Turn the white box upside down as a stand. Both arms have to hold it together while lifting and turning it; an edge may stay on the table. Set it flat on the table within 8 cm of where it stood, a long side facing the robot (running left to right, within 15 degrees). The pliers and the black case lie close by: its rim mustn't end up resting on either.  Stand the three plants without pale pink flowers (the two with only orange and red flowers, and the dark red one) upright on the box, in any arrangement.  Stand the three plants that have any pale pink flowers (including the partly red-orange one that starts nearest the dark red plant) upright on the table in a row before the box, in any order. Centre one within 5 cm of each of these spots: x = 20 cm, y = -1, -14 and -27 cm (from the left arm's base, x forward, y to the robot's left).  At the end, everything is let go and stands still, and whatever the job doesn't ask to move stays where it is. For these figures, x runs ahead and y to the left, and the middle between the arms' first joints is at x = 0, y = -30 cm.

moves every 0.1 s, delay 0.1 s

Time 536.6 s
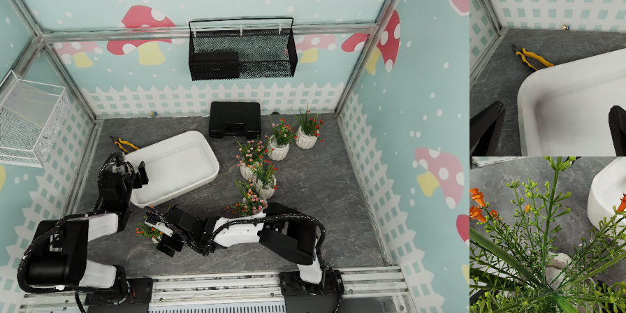C555 R441722326426563522529501596092 L408709386484529594599505515092

hold
hold
R501499501501500500471
R501500501501500500471
R501500500500500499479
R501500500500500499479
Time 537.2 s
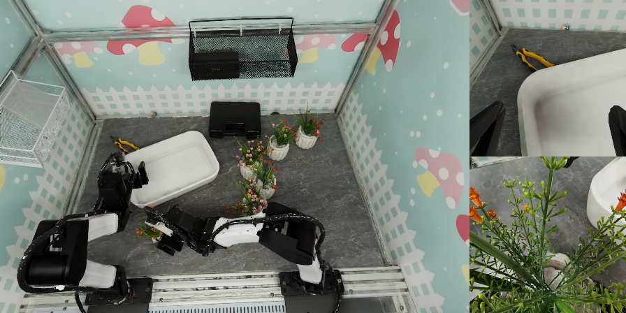C555 R441722326426563522529501596085 L408709386484529594599505515092

R501500500501500499479
R503489499
R506479498
R513471493500499500490
R520464489
R526461485501498503490
R531464481501497504490
R535475479501497503490
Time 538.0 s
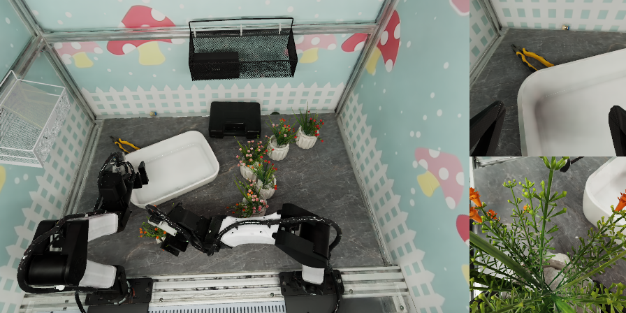C555 R449714323427565522529501596085 L408709386484529594599505515092

R536483479501497502490
R536490478501497502490
R535493479501497503490
R530497482501497504490
R524500486502497504490
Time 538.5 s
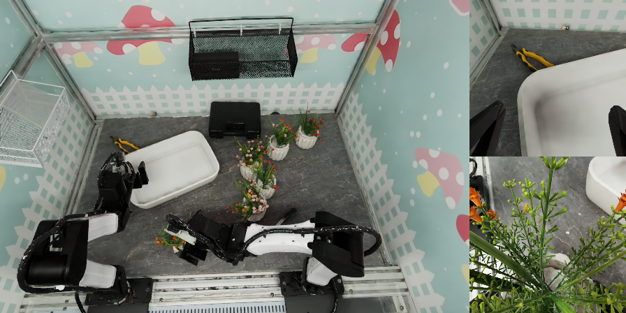C555 R464715315428567519526501597085 L408709386484529594599505515092

R512496491502498505490
R504495494502498507490
R500493496503498508490
R498491498503499508490
R497492499503499508490
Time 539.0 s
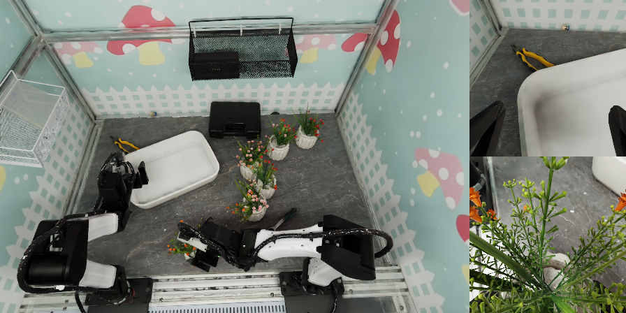C555 R470720312430569518525501597085 L408709386484529594599505515092

R494491500503499509490
R494493500502499508490
R495496500502499507490
R495498500502499506490
R496501500502499506490
